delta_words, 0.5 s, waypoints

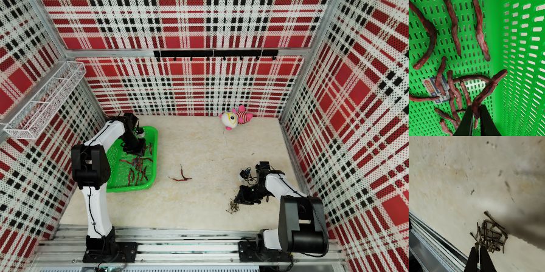R 144 831 317, -58 82 -1, 81 58 6, 2. L -329 809 557, 18 98 1, 98 -18 -2, 7. Camera 878, 0 77 64, 100 0 0

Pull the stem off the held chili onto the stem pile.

R right 4 down 7 near 9 tipnear 1 ccw 1 tipright 1 close 2 L left 9 down 33 away 4 tipleft 1 close 2
